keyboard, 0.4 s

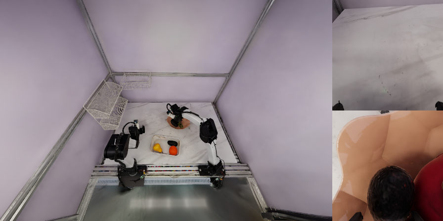R 99 816 533, -13 97 21, 66 -7 75, 48. L -263 830 495, -14 42 90, 99 8 11, 93. Camera 890, 1 77 64, 100 -2 0

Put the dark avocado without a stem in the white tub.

R> f9 w5 z11
